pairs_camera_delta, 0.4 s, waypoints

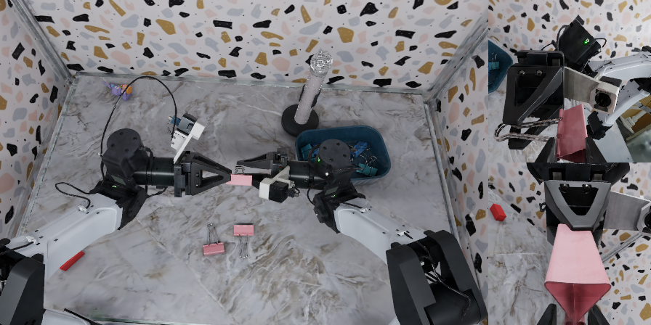R -4 16 722, -100 -8 5, 6 -95 -32, 23. L -38 24 676, 100 5 0, -1 29 -96, 24. Camera 873, 2 -46 -89

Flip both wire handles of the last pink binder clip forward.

R: position x=+41 y=-3 z=+9 rotation rx=-5.8 ry=+2.1 rz=+3.6 grip=+41 | L: position x=-2 y=+1 z=+7 rotation rx=+3.2 ry=-1.1 rz=-0.6 grip=-7
